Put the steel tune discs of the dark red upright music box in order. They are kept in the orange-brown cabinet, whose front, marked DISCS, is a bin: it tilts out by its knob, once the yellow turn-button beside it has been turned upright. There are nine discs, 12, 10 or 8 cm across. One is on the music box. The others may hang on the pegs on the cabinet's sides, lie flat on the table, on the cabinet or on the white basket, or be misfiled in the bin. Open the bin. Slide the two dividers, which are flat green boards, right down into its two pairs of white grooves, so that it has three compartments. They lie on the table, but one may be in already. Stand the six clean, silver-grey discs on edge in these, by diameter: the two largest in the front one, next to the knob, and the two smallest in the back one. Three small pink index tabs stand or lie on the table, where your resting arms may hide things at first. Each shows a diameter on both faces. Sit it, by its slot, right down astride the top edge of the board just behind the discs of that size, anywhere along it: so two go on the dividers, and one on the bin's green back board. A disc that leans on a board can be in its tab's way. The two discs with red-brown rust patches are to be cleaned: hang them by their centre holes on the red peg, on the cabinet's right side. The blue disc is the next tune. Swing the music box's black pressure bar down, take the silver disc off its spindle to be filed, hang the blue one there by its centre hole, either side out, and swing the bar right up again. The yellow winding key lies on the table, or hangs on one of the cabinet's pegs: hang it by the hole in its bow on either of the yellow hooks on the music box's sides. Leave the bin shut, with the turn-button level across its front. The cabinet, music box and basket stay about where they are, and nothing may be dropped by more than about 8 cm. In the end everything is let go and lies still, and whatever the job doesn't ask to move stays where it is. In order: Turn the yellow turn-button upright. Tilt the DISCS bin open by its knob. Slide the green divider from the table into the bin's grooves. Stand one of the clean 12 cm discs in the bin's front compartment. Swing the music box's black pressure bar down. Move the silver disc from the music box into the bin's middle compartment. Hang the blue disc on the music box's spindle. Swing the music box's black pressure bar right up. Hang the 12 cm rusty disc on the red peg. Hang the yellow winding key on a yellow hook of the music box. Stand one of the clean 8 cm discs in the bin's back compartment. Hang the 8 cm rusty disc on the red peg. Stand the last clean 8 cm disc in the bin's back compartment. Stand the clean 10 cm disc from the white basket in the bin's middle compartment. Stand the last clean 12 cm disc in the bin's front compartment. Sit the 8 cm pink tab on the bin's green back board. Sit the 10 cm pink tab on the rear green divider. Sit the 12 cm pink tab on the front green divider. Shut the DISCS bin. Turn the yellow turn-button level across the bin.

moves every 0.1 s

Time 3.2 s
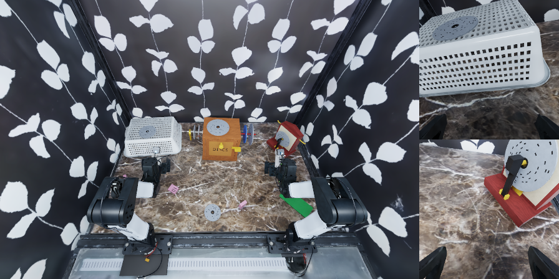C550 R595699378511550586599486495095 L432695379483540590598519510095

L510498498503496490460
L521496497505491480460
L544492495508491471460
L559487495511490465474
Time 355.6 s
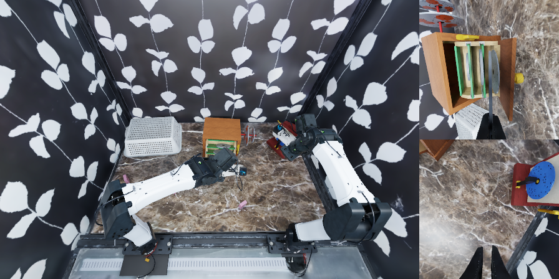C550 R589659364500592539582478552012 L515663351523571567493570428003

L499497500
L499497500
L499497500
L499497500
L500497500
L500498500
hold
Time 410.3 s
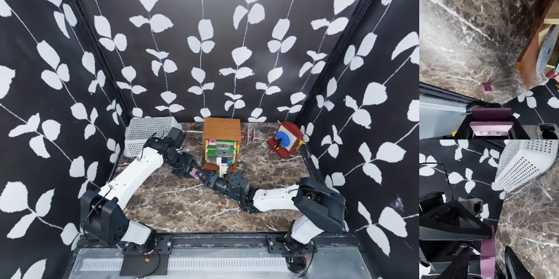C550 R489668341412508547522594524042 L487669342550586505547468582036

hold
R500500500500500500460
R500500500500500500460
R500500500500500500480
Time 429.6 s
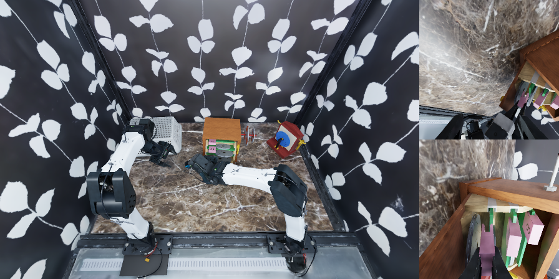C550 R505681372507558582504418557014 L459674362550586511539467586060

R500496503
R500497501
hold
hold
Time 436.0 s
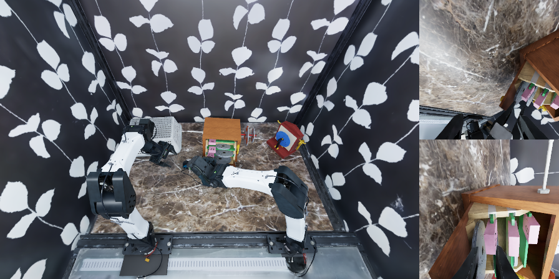C550 R502680368500557582517419556022 L459674362550586511539467586060

R521455472506512540500
R518455476507513546500
R511461477507512550500
R508468477507512551500
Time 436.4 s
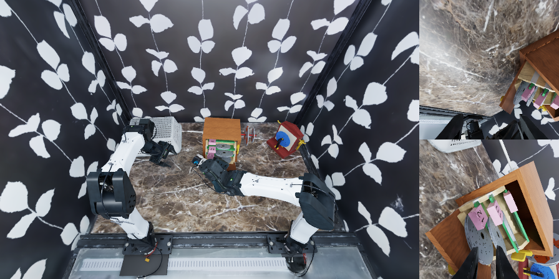C550 R509671362488550586554431547022 L459674362550586511539467586060

R509478476507511552500
R510484476507511552500
R510491477507511550500
R510494479508511549500
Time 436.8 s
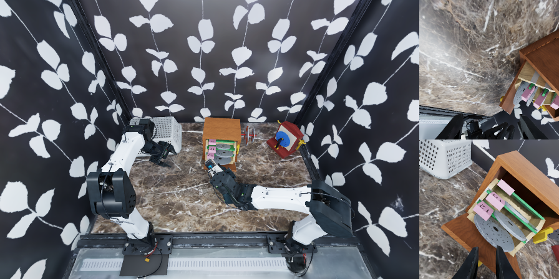C550 R513675354477539589582459539022 L459674362550586511539467586060

R510497482508511546500
R511499484507510543500
R509500487507510541500
R508505488506509538500
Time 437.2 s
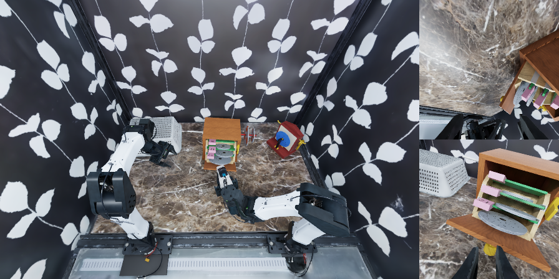C550 R516680350472526593594490531022 L459674362550586511539467586060

R508512487505509533500
R509514486504508531500
R508515487503507525500
R508515488502506519500
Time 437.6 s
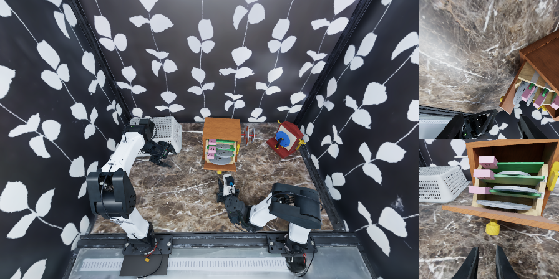C550 R518690346472518594596510526022 L459674362550586511539467586060

R505505492502505514500
R504496495502504510500
R503492496502503507500
R503494496501502503500
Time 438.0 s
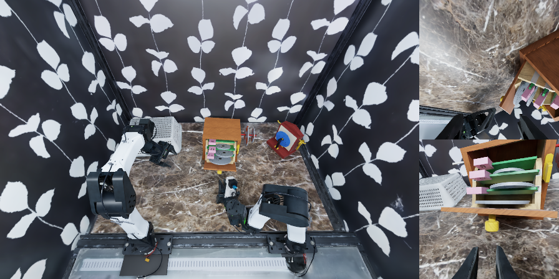C550 R518690346473513595595520524022 L459674362550586511539467586060

R503498496
R503501496
R503501496
R502500498
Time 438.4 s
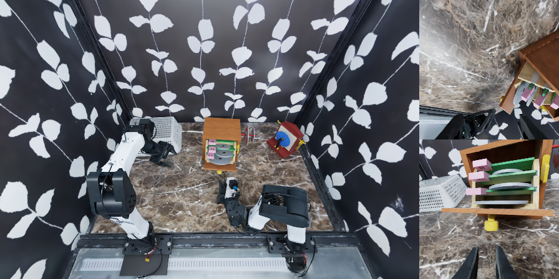C550 R519690345474513596595520523022 L459674362550586511539467586060

hold
hold
R500498500
R500498500
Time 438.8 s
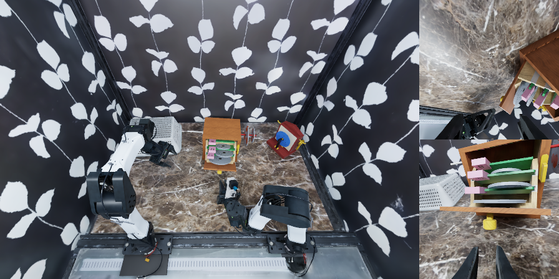C550 R519691345474514596596519523022 L459674362550586511539467586060

hold
hold
R496500507501499502520
R492501514502498502520
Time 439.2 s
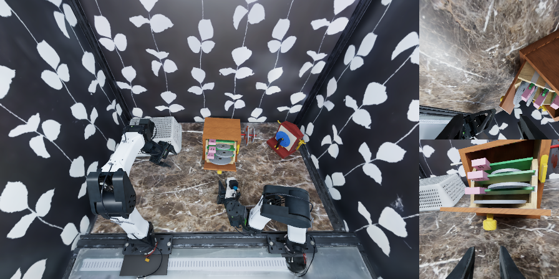C550 R519690345474513596595519523036 L459674362550586511539467586060

R491505526502498502512
R490511536502499500500
R490510536
R489507532502498500500
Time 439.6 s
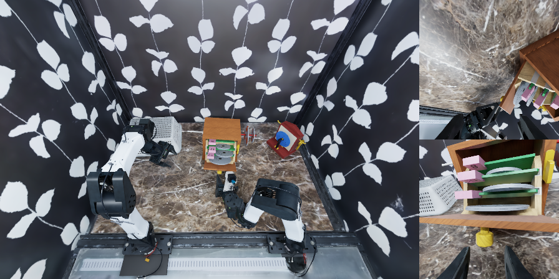C550 R518693355477513596596520520042 L459674362550586511539467586060

R489503524502498500500
R490502520
R493503513
R495504508
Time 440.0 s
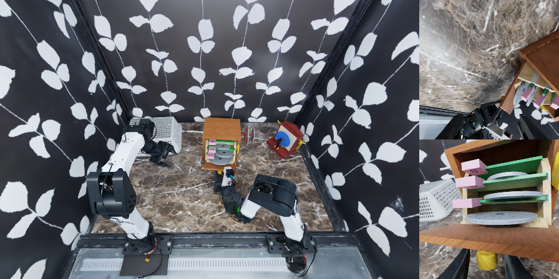C550 R516692360476511597595522521042 L459674362550586511539467586060

R496506505
R496506504
R497506504
R497506504
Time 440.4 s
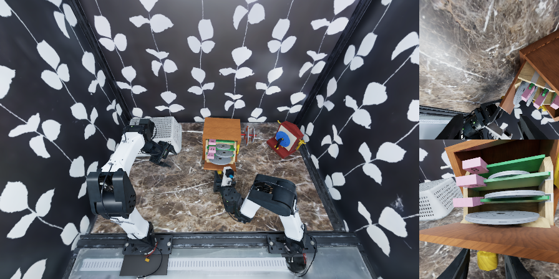C550 R516693360476512596595521522042 L459674362550586511539467586060

R497504504
R498500503
R498498501
hold
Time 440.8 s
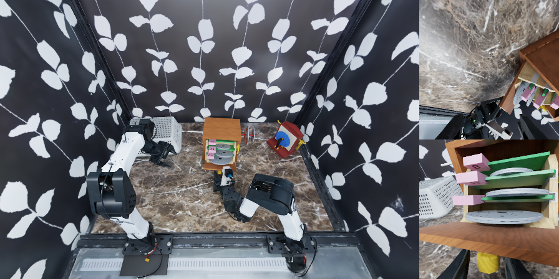C550 R515694361475511596595520523042 L459674362550586511539467586060

hold
hold
R500500500500500500472
R500500500500500500472
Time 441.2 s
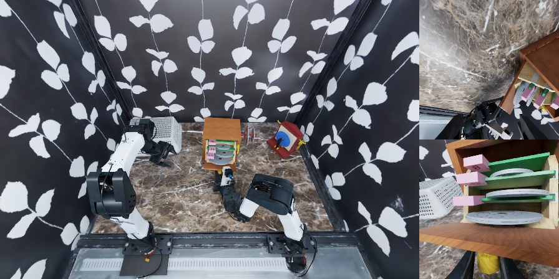C550 R516694361475511596596520522027 L459674362550586511539467586060

R500500500500500500484
R498500499500499501491
R498500499500499501491
R499500499500499501491
R499509499497499498490
R499519498493498495490
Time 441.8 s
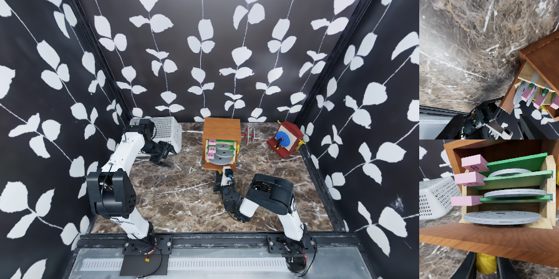C550 R516694361476511596596520522024 L459674362550586511539467586060

R500519498485497494490
R501520499477497493490
R502507504468497495490
R503497508462497497490
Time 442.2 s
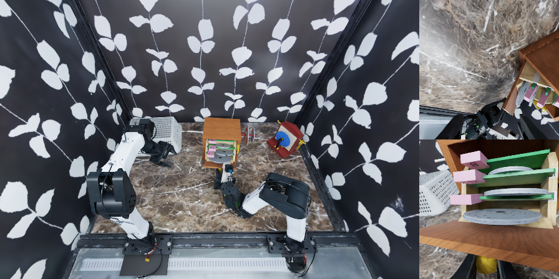C550 R516691362475524594596522519024 L459674362550586511539467586060

R504492511458497499490
R504488514456497500490
R505488516455497500490
R505489516455497501490
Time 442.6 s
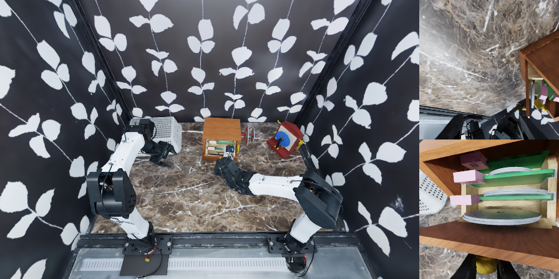C550 R517683370475556579595530510024 L459674362550586511539467586060

R505490519460497502490
R504488522464498503490
R504493517469498503490
R503495512474498503490
